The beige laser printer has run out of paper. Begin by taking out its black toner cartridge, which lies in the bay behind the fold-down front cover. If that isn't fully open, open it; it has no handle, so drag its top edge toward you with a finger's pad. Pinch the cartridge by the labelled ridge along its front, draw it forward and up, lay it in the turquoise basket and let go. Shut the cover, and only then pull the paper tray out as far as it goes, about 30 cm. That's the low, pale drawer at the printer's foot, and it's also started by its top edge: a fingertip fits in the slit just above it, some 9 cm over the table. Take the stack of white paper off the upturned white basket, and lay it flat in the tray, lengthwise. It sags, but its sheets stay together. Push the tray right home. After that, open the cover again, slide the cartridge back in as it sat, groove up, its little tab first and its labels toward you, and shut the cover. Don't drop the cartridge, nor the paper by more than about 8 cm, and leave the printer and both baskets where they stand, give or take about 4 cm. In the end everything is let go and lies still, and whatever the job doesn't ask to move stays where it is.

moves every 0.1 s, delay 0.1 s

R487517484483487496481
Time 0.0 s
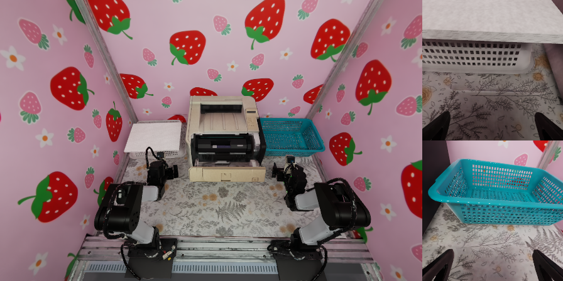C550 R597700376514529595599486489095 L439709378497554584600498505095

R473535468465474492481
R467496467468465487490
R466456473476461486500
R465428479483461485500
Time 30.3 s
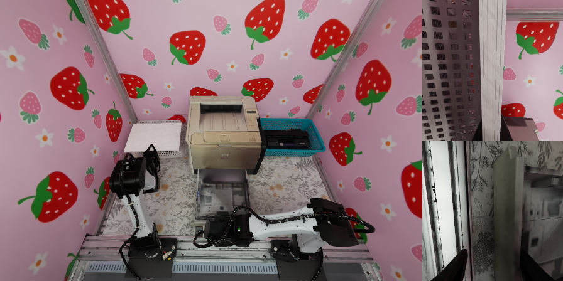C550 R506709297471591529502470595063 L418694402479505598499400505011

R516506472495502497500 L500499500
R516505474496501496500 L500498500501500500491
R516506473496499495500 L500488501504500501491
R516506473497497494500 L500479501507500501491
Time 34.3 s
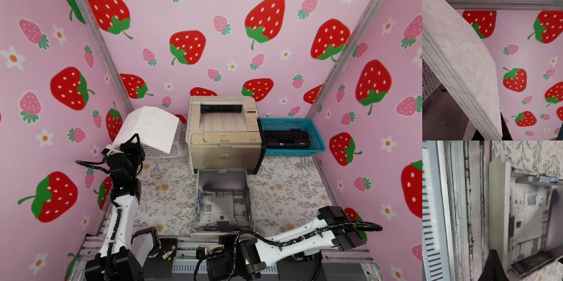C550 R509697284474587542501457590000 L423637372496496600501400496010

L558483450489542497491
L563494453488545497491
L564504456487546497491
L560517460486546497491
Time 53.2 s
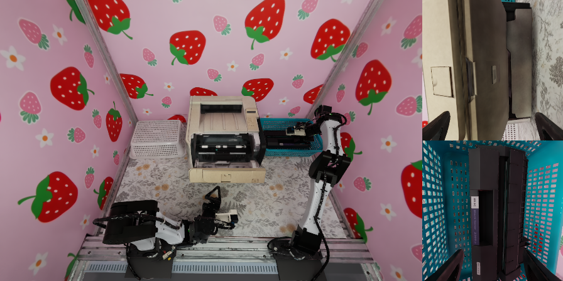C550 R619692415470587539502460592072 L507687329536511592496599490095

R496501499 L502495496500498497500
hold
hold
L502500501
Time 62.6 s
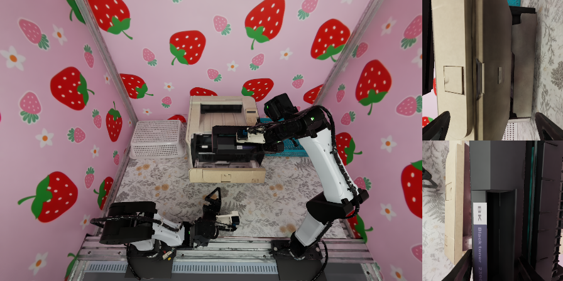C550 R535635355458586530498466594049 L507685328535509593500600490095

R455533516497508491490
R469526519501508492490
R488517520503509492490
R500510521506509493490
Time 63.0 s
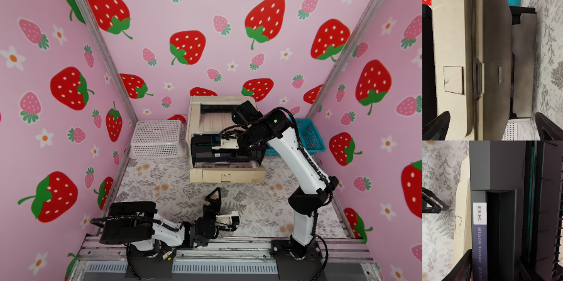C550 R517644353460589520495476597049 L507685328535509593500600490095

R505507522507509493490
R506509521506508492490
R506509520506507493490
R506509520506506493490
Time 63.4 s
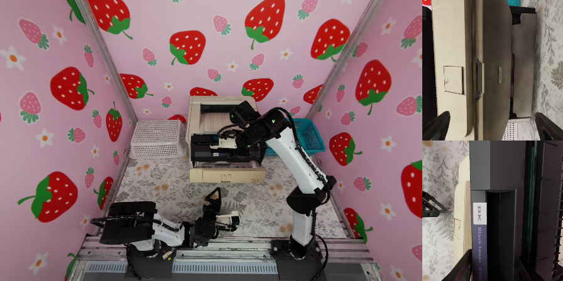C550 R516643354460589522497475597049 L507685328535509593500600490095

R505510518505506493490
R504509516505505493490
R503508514504504494490
R503503510504502496490
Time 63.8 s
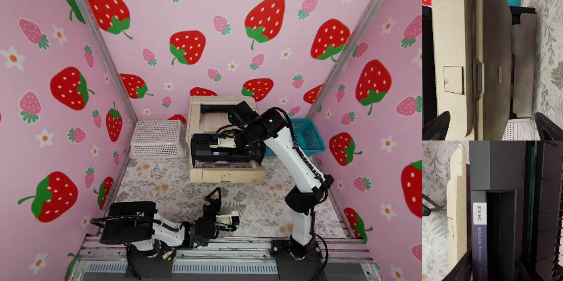C550 R517646357465590524500474597049 L507685328535509593500600490095

R503497505504501499490
R503493501503500500490
R502494499
R503494497
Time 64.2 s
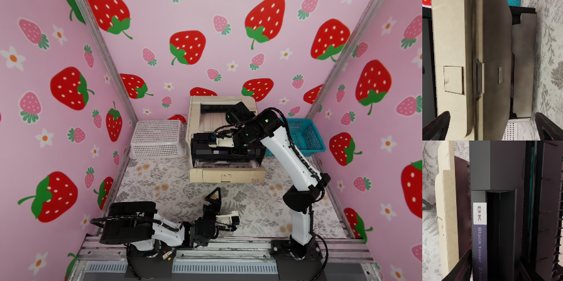C550 R517647359468591527501471596049 L507685328535509593500600490095

R502496497
R502497497
R502497497
R502499497
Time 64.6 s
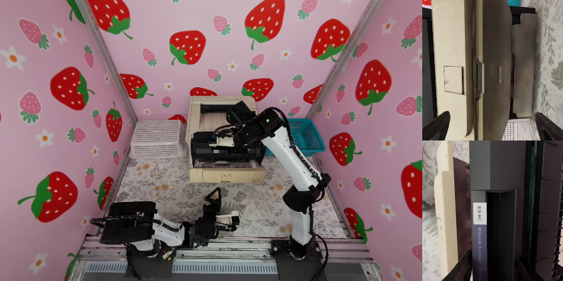C550 R517646360467590528501470596049 L507685328535509593500600490095

R502499497
R497505503503500503490 L503499504500502499460
R491511510506500506490 L506498507499504497460
R492524509506500505490 L506500513499503497460
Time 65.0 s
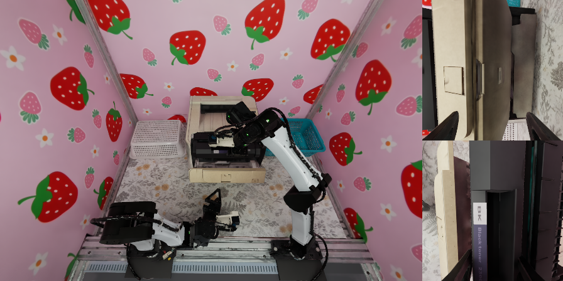C550 R517648359468590528501471596049 L507685328536509593500599490066

R492529509506500505490 L504502519500502497460
R490530509505500505490 L502505521500501498460
R490529509505500504490 L502505522500501498474
R489525510504500504490 L501504520500501499490
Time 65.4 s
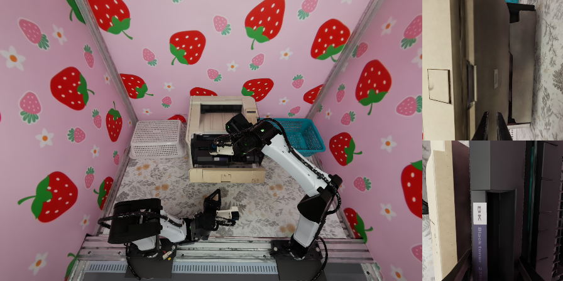C550 R518660359468591527500471596049 L508688334536511593499599489005

R490522511504500504490 L499505519501500499500
R492517514503499503490 L501502512
R494514517503499502490 L502498506
R494510524502498502490 L503493502501501497500
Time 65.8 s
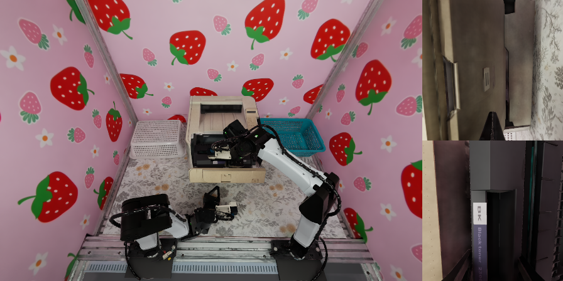C550 R516668360468591528500471596049 L507692339535512593497599488000

R496512533 L502493502501500497500
R498514540 L501493502501500497500
R498514544500500501490 L501493502501500497500
R497512540 L501493502501500497500
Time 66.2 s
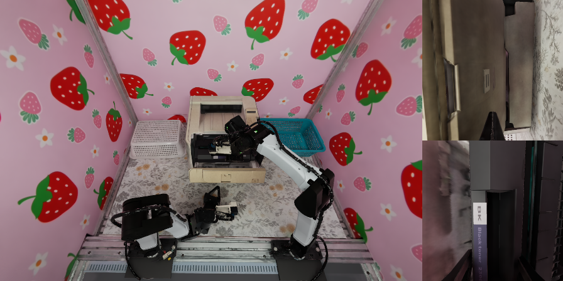C550 R518669369468590530500469595049 L507691339536512593497599488000

R496510534501499502490 L501494502
R496514523 L501495501
R499520514498500501490 L501495501
R497519508 L501496500
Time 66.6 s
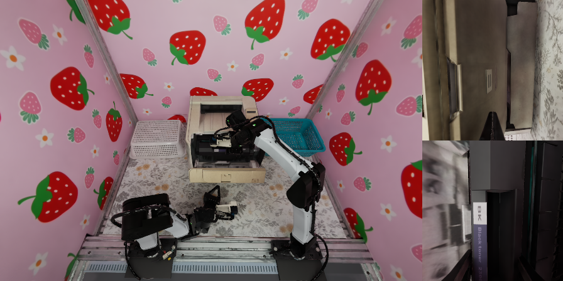C550 R518670379467589532501467594049 L507691339536511593498599488000

R496518507 L501497501
R496519506 L501498500
R496519506
R496519506
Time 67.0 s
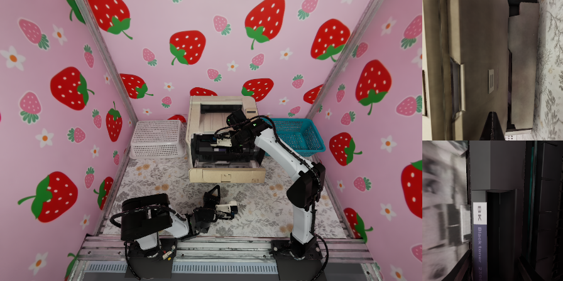C550 R518670379467589532501467594049 L507690339536511593499599489000

R496519505
R497517504
R497511501
R498509498497499500490
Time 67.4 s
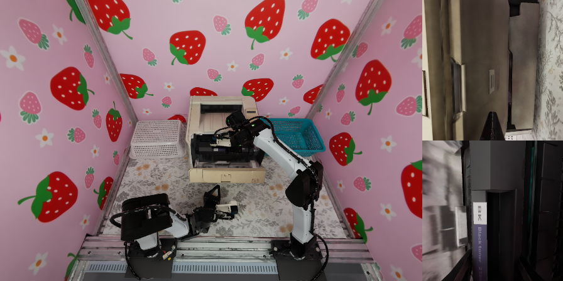C550 R518673381466588532502466594049 L507690339536511593500599489000

R499508497497499499490
R499508496497499499490
R500508496497499499490
R499508496497499499490
R500508497497499499490
R500508497497499499490
R500507497497499499490
R500507497497499499490
R500507497497500499490
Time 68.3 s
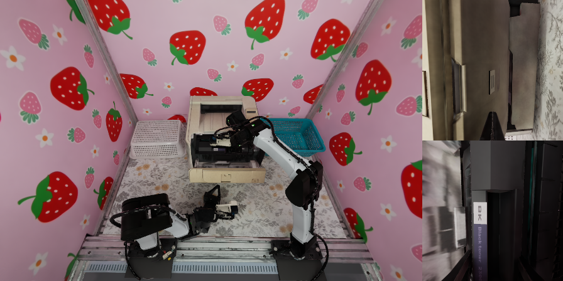C550 R518673382466588532502466594049 L508690339536511593500599489000

R500504499499500499514
R500501500500500500508
R502503498499500499507
R509505492496501496500
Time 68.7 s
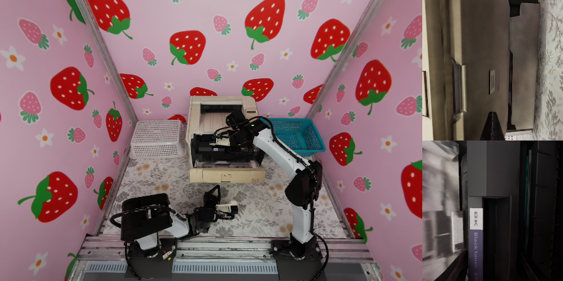C550 R516672383463587533501465594058 L508690339536511593500599489000

R515498487495502494500
R521491484494502493500
R524477484496503494500
R526465486498505495500
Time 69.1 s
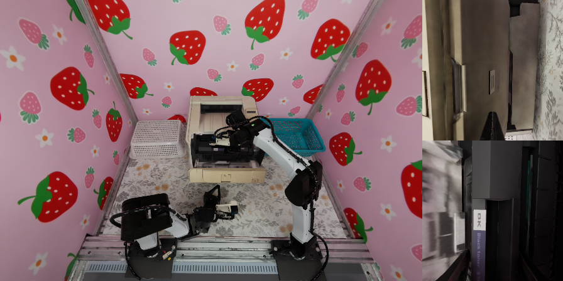C550 R516671382462587532500466594056 L508690339536511593500599489000

R518470483498505495500
R510479479497505495500
R500493474496504494500
R491500472496504494500
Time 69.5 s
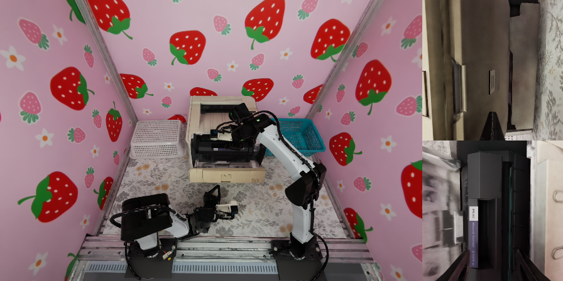C550 R516662381460585534502464593056 L508690339536511593500599489000

R491502472498504495460
R497504475500505495460
R508509480503506495463
R514505483506506496483
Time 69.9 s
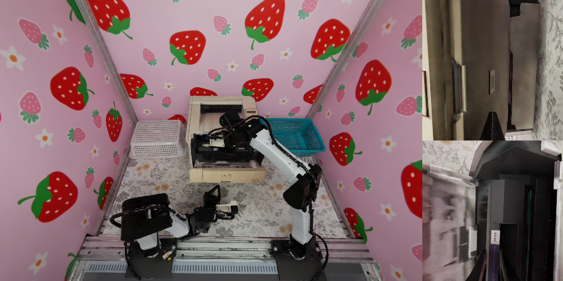C550 R508667374459586530499466594010 L508690339536511593500599489000

R516505489508506497500
R516508496508506497500
R517514498506506496500
R518519497503506494500
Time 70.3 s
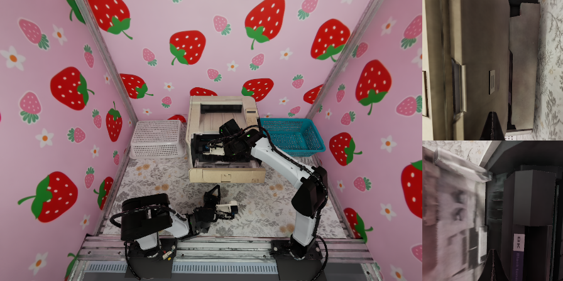C550 R509674371460586533499464593000 L508690339536511593500599489000

R517508496503505494500
R516495497503505496500
R515487497504505496500
R516488496503505496500
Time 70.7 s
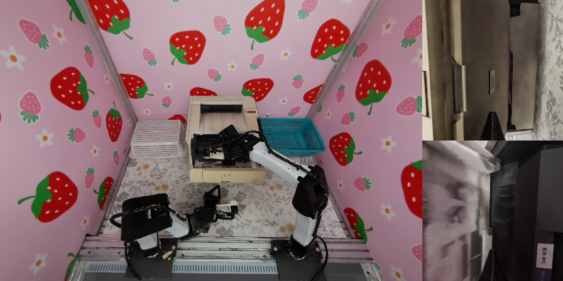C550 R509680371462586533499463593000 L508690339536511593500599489000

R517489494502505495500
R517490493501505495500
R515491493501504495500
R512497493499503496500
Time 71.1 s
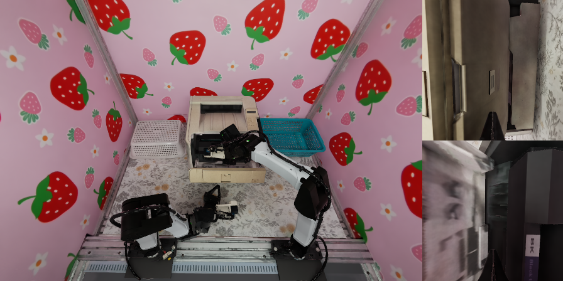C550 R511677371463585537501460592000 L508690339536511593500599489000

R508504495498502496500
R505507497497501497500
R502506498
R500504500
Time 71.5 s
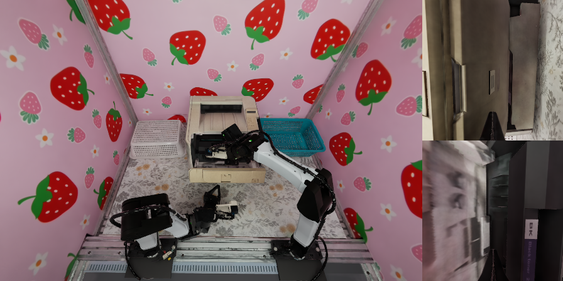C550 R513676370466586537501461592000 L508690339536511593500599489000

R498503501
R498503502
R498502502
R498502502
R498502501
R498502501
R498502501
R498502501
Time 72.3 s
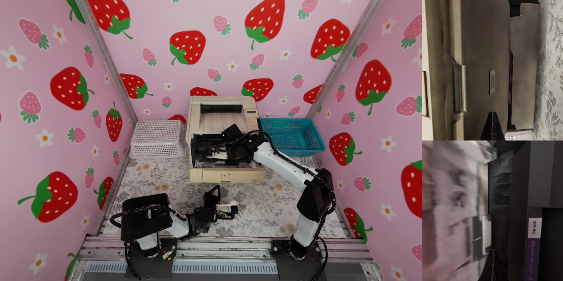C550 R514677369467587537501461592000 L508690339536511593500599489000

R498501501
R498499501
R498498501
R499498501
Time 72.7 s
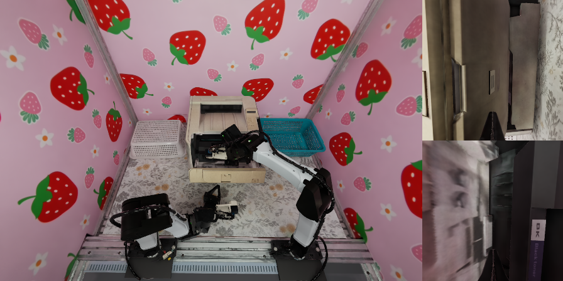C550 R514678369467587536501462592000 L508690339536511593500599489000

R499498501
R498496509504500501500
R498495517507500501500
R499495522509500501500
R500494524509500500500
R503494524509501499500
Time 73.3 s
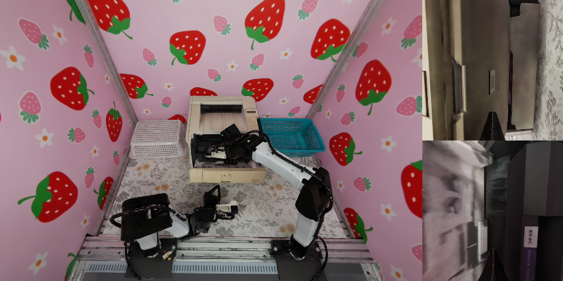C550 R512677372465585539501459591000 L508690339536511593500599489000

R504495522508502499500
R503494518506502499500
R503494516505501499500
R503493518505502499500
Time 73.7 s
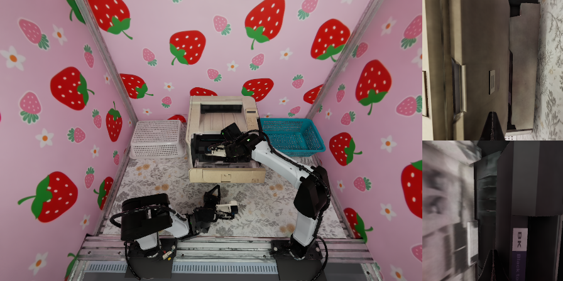C550 R512678376465584541501456590000 L508690339536511593500599489000

R504493518505502500500
R504493516505502500500
R505492514505502500500
R504492513505502500500
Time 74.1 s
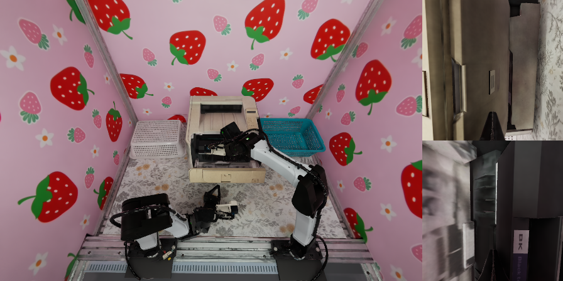C550 R512678377465584541500456590000 L508690339536511593500599489000

R504492513505502500500
R504492513505502500500
R504492513505502500500
R503492511504502500500
R502493509504502500500
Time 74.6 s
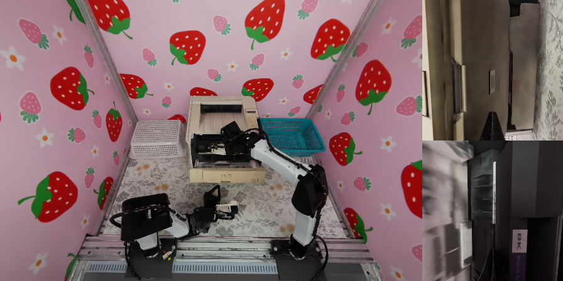C550 R512678378465584542501455589000 L508690339536511593500599489000

R501495506503501500500
R501496503
R500497503
R500497502
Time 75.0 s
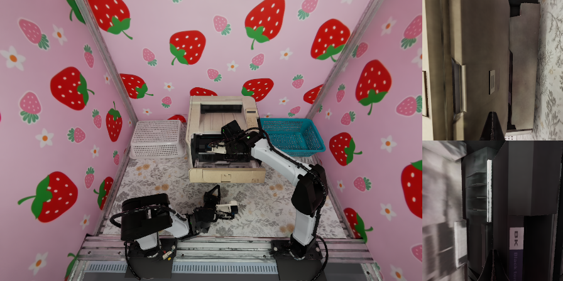C550 R513677380466583544501454589000 L508690339536511593500599489000

R500497502
R500498501
hold
hold
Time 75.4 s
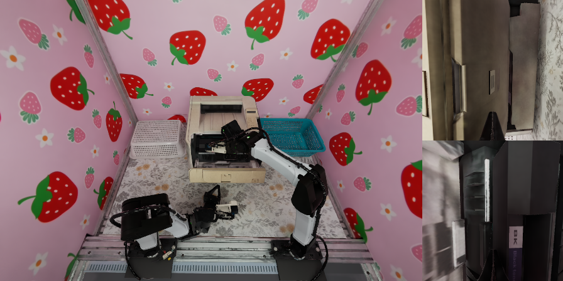C550 R513677380466583545501453588000 L508690339536511593500599489000

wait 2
R503499490498500499500
R506499479497500497500
R512486472497500497500 L500503500499500502500
R518474464497500497500 L500507499498501504500
R524459462498498498500 L500502501498501505500
R526453461499496498500 L500496504498501504500
R534448466503496498500 L500491505497502504500
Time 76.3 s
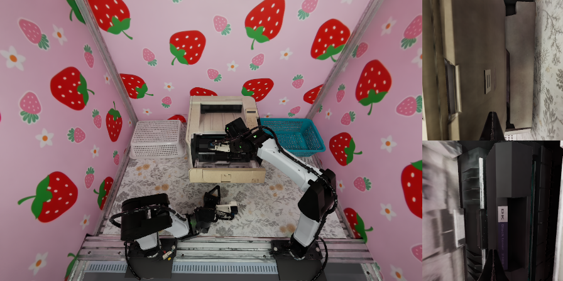C550 R517666377467580550503448586000 L507691339536513593496599488000

R542446470506496498500 L500490507496502505500
R553449469509496497500 L500486511494502505500
R559451469511497496500 L500482515493501505500
R560457466511497496540 L500473523493500503500
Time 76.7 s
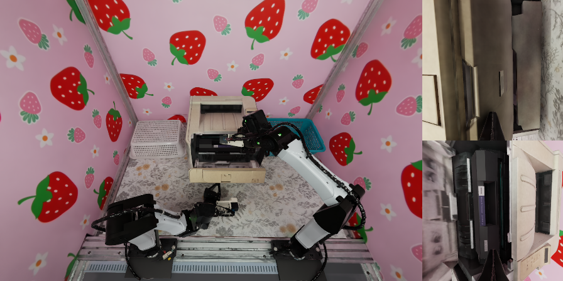C550 R529645372465572560504437577000 L508686342537516591494599485000

R558467465510497495540 L499458533494497498500
R553478468507498494540 L498447543497494494500
R547484471506499494540 L496442548499492491500
R534495476502498495533 L494449547500491491500
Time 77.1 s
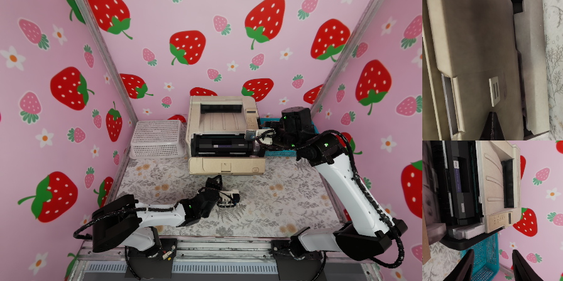C550 R550625366468557576507422562057 L509680350536526589489597476000

R522503479499497496514 L493459543500492493500
R507514484495495496500 L494469536500493495500
R497521487493494497500 L494478531500494497500
R493524489491494498500 L495485526500496498500
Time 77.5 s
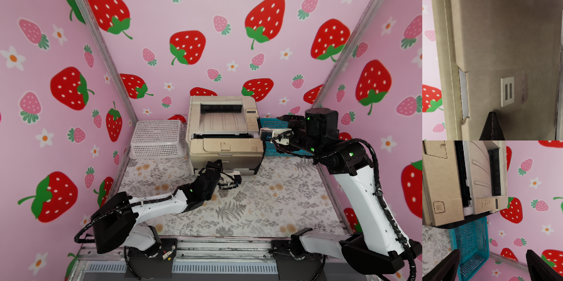C550 R559619362472551582507416554080 L509669362532525591496597475000

R493523489491494498500 L495489522500496498500
R493520489492495499500 L495491520500497498500
R494520489492495499500 L495492519500497498500
R494517490493496499500 L495493518500497498500
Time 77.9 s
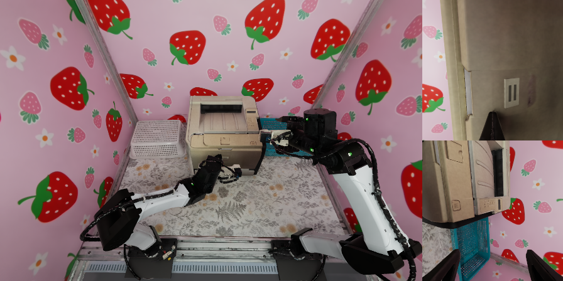C550 R559621362472553580506418557080 L509667367531526591497596473000

R496511492495497499500 L495493518500497499500
R498504495 L493494518500496499500
R499501497 L491495519500495499500
L487496507500494500500
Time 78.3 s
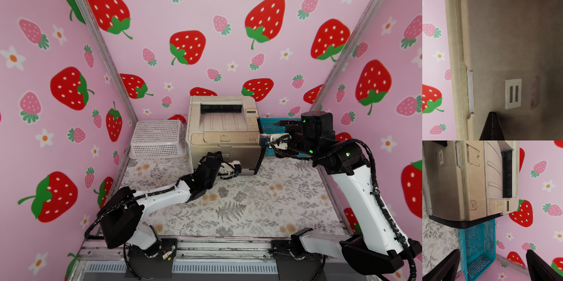C550 R558624360470558576504421561080 L509666370530527591498596473000

L484498497500493500500
L479499481500493500500
L475500465500493501500
L476500453500496501540
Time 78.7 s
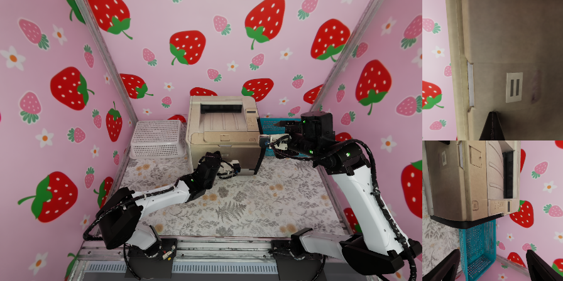C550 R558625360470558576503421562080 L507666369527527592499596472000

L482499451500498500540
L485500463500499500540
L487504472499499501521
L489506485499498501513
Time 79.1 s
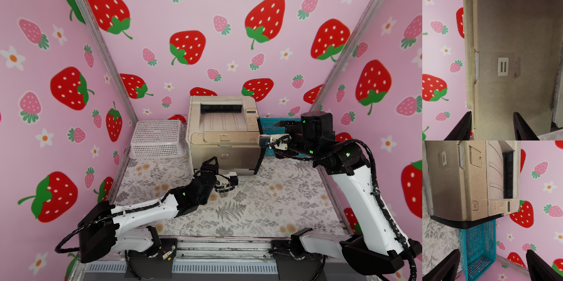C550 R558625360470558576503421561080 L504663354530525592500597474052

L491508492499498502500
L492507497499497502500
L493507497499498502500
L493506497
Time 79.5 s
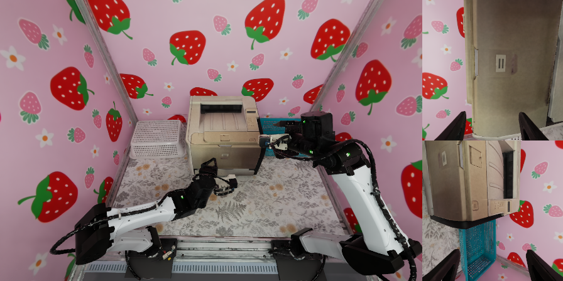C550 R558625360470558576503421561080 L503663352529525592501597474059

L494506497
L495504498
L497502498
hold
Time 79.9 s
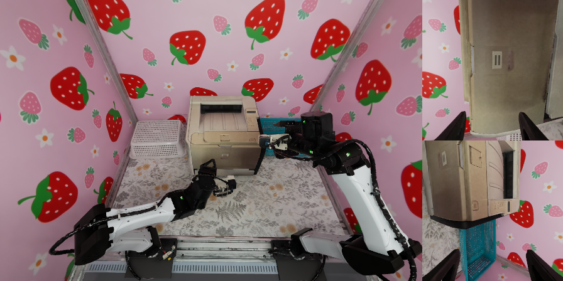C550 R558625360470558576503421561080 L501665352528526593500596473059

hold
hold
hold
hold
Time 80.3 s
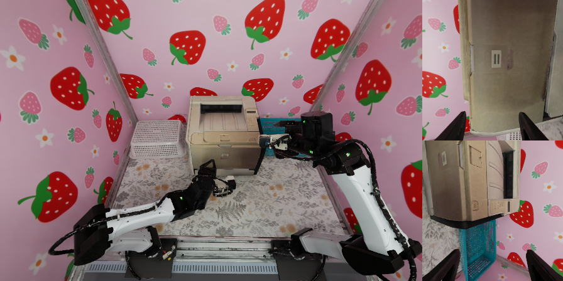C550 R558625360470558576503421561080 L501665351527526593499596473059

hold
hold
hold
hold
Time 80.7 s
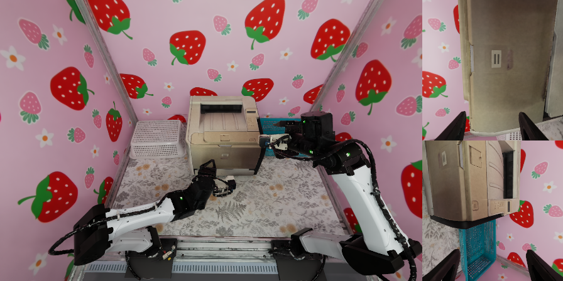C550 R558625360470558576503421561080 L501665351527526593499596473059

hold
hold
hold
hold
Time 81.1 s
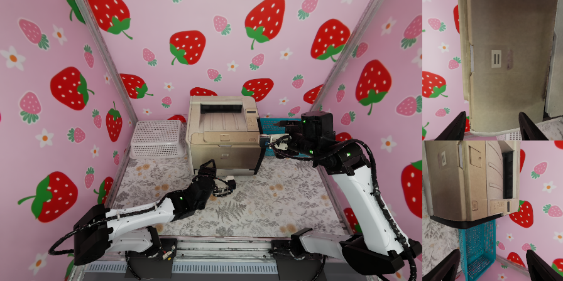C550 R558624360470558576503421561080 L501665351527526593499596473059

hold
hold
hold
hold
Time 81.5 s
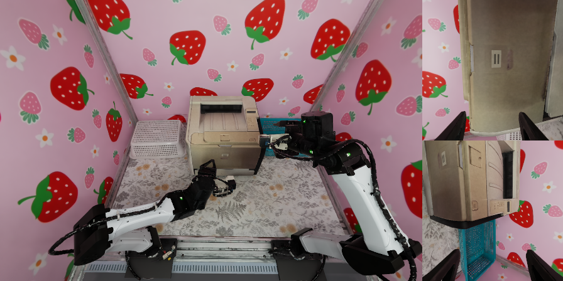C550 R558624360470558576503421561080 L501665351527526593499596473059

done
